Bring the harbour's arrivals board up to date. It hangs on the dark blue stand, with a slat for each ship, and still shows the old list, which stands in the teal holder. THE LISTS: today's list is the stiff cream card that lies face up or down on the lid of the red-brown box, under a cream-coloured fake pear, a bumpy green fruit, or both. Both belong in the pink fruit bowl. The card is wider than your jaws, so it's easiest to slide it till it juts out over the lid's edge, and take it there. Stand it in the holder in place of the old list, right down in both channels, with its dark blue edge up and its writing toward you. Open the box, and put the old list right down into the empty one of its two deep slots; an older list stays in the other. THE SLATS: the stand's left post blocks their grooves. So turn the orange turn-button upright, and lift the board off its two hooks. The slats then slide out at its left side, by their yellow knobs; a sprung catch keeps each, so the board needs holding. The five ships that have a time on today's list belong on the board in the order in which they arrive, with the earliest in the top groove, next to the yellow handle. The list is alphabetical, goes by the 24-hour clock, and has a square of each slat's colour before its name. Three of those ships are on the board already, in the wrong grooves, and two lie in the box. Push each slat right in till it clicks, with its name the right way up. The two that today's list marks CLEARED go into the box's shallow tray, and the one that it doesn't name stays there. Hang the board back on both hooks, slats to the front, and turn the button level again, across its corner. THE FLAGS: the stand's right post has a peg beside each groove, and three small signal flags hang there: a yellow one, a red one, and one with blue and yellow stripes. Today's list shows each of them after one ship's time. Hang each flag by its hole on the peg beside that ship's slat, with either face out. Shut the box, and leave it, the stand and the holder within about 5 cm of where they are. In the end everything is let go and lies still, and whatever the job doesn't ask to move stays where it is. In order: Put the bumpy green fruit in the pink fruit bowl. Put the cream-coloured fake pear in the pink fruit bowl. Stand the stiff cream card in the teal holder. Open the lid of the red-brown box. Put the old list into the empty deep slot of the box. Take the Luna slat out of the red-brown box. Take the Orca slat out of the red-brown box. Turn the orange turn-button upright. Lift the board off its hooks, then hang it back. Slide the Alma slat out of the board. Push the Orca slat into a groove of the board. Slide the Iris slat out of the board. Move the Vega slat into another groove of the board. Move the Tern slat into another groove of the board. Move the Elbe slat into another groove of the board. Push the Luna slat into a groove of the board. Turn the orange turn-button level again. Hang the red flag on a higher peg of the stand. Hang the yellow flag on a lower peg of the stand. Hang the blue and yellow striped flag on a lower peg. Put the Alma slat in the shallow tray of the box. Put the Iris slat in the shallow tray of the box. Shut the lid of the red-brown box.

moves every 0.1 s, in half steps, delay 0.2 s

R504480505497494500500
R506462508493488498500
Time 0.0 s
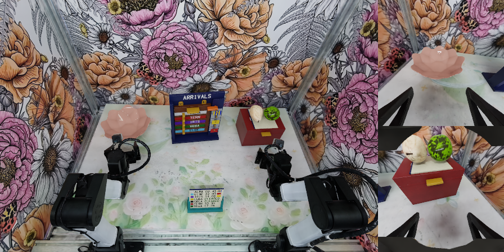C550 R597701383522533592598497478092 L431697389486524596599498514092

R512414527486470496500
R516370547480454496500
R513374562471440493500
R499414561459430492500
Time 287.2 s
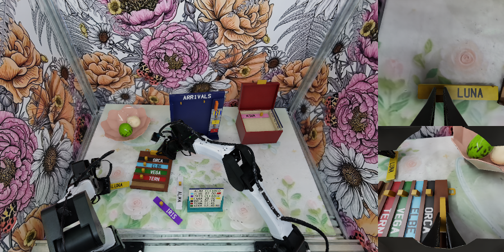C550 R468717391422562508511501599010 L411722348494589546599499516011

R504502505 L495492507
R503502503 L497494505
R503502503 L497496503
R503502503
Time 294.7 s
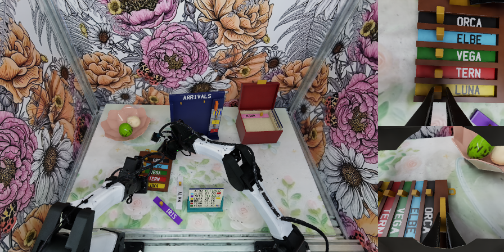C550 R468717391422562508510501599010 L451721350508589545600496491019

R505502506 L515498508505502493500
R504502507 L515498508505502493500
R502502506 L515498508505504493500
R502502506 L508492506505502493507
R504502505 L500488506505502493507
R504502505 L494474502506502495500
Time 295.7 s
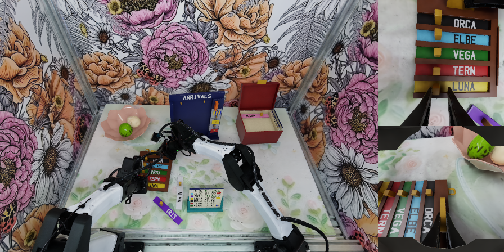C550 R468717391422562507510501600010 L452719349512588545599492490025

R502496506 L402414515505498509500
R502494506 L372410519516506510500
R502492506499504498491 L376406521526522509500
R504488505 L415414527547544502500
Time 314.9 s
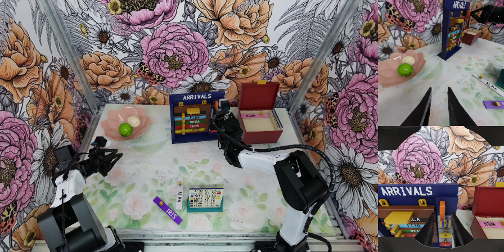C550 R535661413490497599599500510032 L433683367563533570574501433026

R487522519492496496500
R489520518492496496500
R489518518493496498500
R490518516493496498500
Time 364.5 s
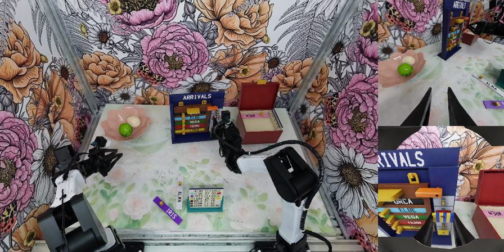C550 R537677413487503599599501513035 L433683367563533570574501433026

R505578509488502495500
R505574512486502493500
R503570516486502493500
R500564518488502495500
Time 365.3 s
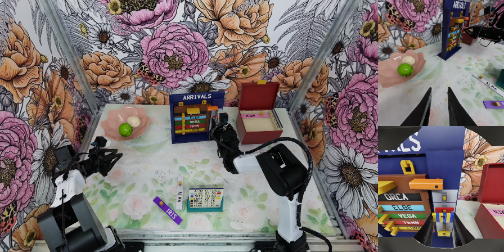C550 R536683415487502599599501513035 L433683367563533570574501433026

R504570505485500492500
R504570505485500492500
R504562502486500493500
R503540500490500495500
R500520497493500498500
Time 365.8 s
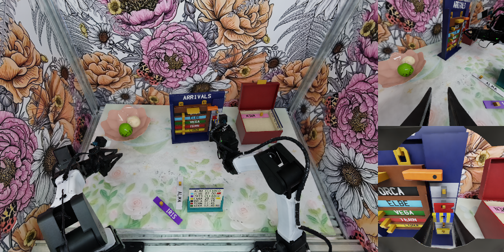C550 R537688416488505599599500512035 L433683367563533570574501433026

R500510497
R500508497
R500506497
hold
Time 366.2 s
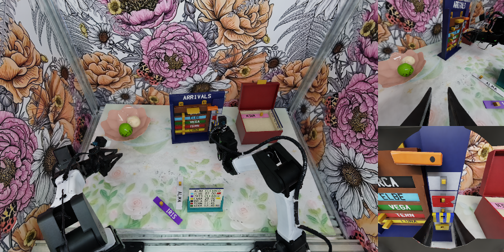C550 R537691416488508599599499512035 L433683367563533570574501433026

hold
hold
R500502500
R500502503503500500500
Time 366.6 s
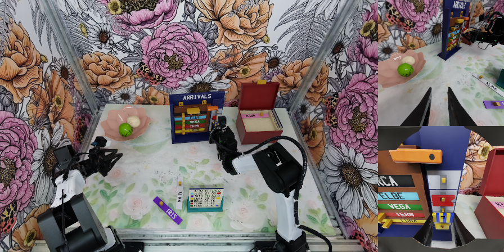C550 R537691416488509599599499512035 L433683367563533570574501433026

R498502504
R498502507504500502500
R498500507
R498494507
R498488507507500502500
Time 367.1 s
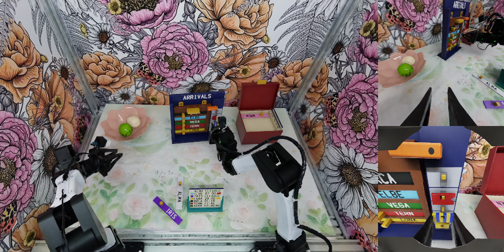C550 R537693416488510599599499512035 L433683367563533570574501433026

R500486506507500502500
R500486506507500502500
R500488506507500502500
R500490506
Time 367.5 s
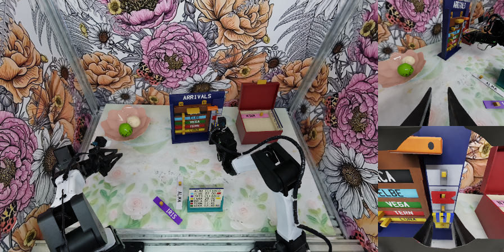C550 R537693416488510599599499512035 L433683367563533570574501433026

R498490504
R498490504
R498490504
R498494501
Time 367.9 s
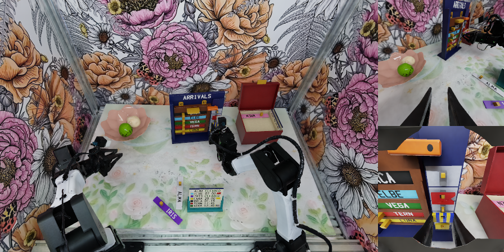C550 R537693417488508599599500512035 L433683367563533570574501433026

hold
hold
hold
R501502502
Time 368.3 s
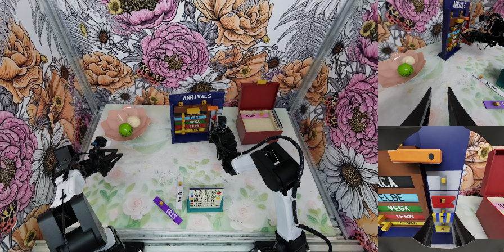C550 R537692417488506599599500512035 L433683367563533570574501433026

R500502503
R500502506
R498502507
R500504506
R500506503
R500506503
R501506504
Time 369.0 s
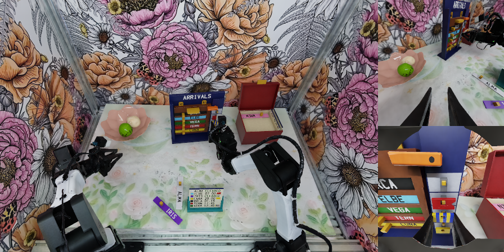C550 R536691417488506599599500512035 L433683367563533570574501433026

R501506504
R500506503
R500506503
R500506503
R500506506
R499506508
R499506508
R499506511
R499508514
R499508517
R497508515
R499502511
R498504501
R497506500
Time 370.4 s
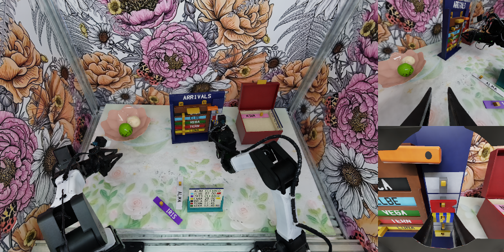C550 R536692419488506599599500512035 L433683367563533570574501433026

R500506500
R500506500
R500506500
R500506500
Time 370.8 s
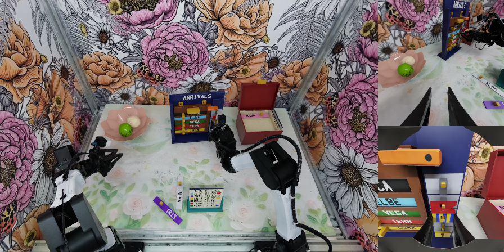C550 R536691420488505599599500512035 L433683367563533570574501433026

hold
hold
hold
hold
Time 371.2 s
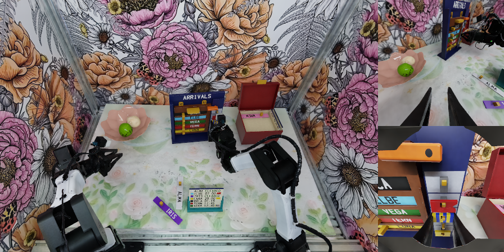C550 R536692420488507599599500512035 L433683367563533570574501433026

hold
R497500500
R493502498
R493502498500498500515
R494504500500498500515
R497502500500500500510
R496502498
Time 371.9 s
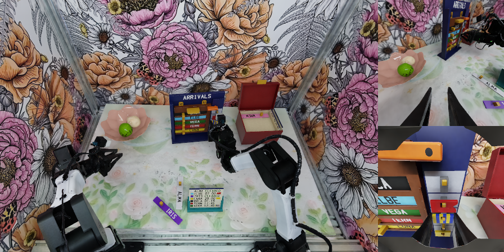C550 R536692420488507599599500512045 L433683367563533570574501433026

R496502498
R496502498
R500502487
R502500475
R505498456
R506496440
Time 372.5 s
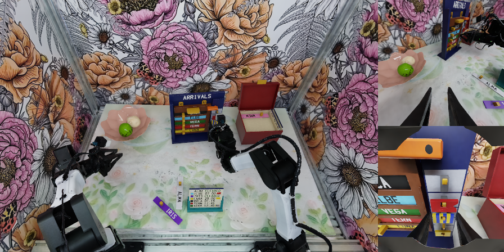C550 R536693420488507599599500512050 L433683367563533570574501433026

R499478409499492498495
R492454386497486497495
R456450383484466487492
R421464391469448476492
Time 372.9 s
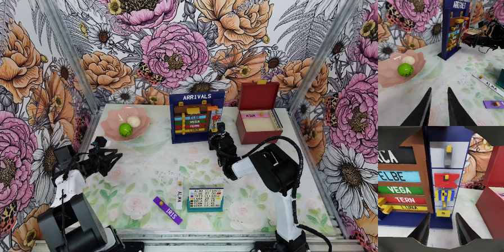C550 R537699410485514598599497515047 L433683367563533570574501433026

R396496402453432464492
R388532399440424454492
R386550397433420449492
R387554389432418448494
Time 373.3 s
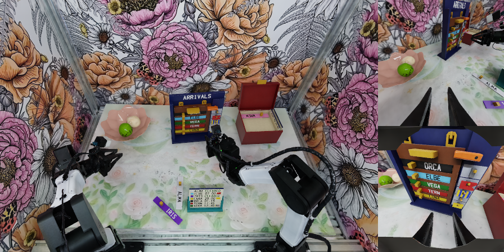C550 R528689396468523592594492534037 L433683367563533570574501433026

R397558372433414446500
R406566362435412445500
R429594348441410445500
R451618337446410446500
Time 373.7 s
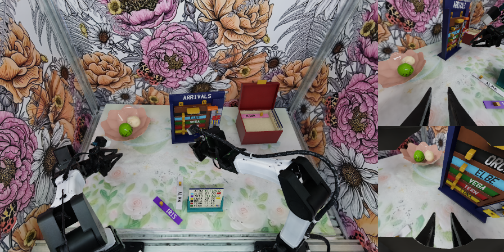C550 R507690384444556561567488573028 L433683367563533570574501433026

R480624334458416454500
R493608346472422466500
R501572381483438480500
R507552410490452488500
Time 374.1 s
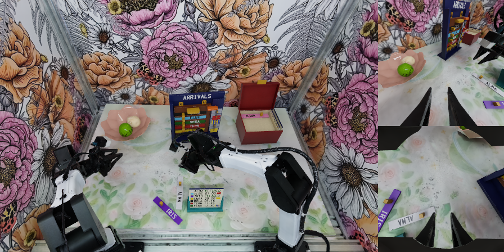C550 R497704366443579521529495596028 L433683367563533570574501433026

R512536440491470492500
R512528458492482494500
R511522467492490494500
R511522470490494495500
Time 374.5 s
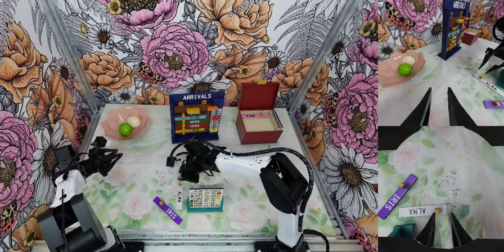C550 R496709356444582507508496600028 L433683367563533570574501433026

R511522470490494495500
R511522470490494495500
R511518475490496495500
R507510484495498497500
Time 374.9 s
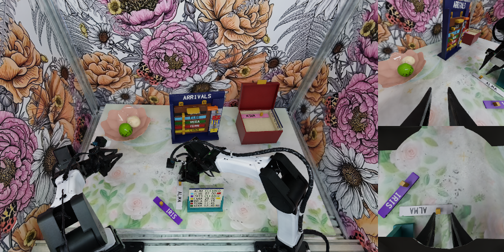C550 R497710355444583505505497600028 L433683367563533570574501433026

R504504492
R502502496
hold
R500496503
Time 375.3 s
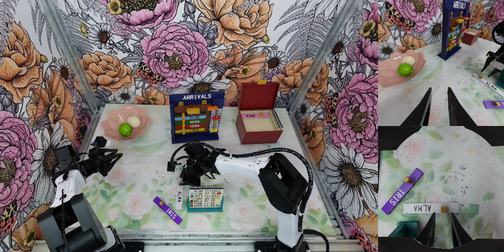C550 R498712352446584502504500600028 L433683367563533570574501433026

R500496503
R500496503
R500496503
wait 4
R497506503
R495516504500498500500
R491528505
R487540506502496499500
R484540506
R483532504
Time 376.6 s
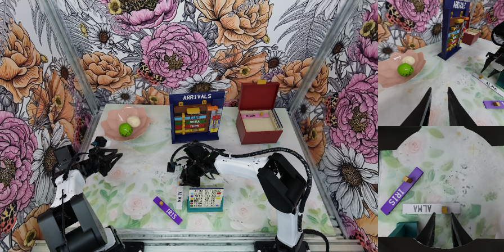C550 R498714352446584501504501600028 L433683367563533570574501433026

R481520506
R481516506505498503500
R485512507
R488508508
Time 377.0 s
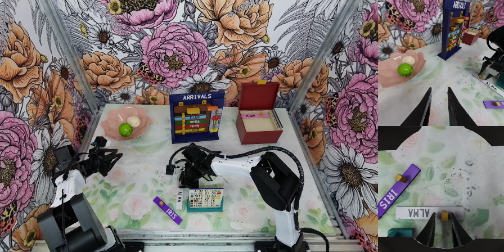C550 R496718352447585500503501600028 L433683367563533570574501433026

R492506506
R494506505
R494506505
R494506505
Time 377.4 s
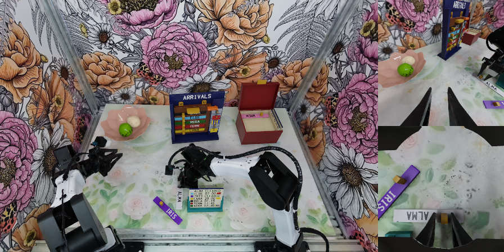C550 R495719353446584501502501600028 L433683367563533570574501433026

R495506504
R497504503
R497500503
hold
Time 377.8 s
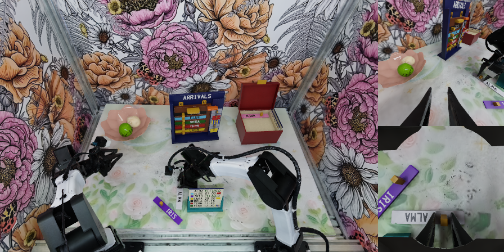C550 R495720353446584501502500600028 L433683367563533570574501433026

hold
hold
hold
hold
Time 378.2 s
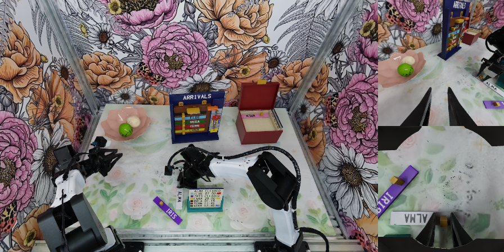C550 R495720353446584501502500600028 L433683367563533570574501433026

R500500500500500500472
R500500500500500500472
R500498500500500500489
R500498500500500500489
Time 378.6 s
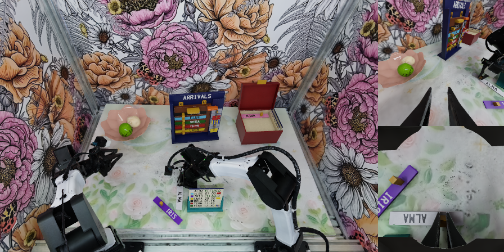C550 R495720353446584502502499600011 L433683367563533570574501433026

R500500500500500500489
R500488500
R500476500
R502460506500502500490
R503446510498506501490
R509418542500526506490
R520396573502544509490
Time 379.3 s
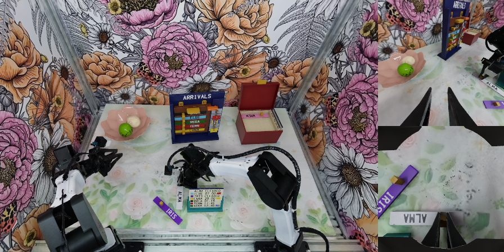C550 R495719353447585501502500600011 L433683367563533570574501433026

R547374602503566513490
R574364621504582515490
R615382607502584512490
R642404590501578507490
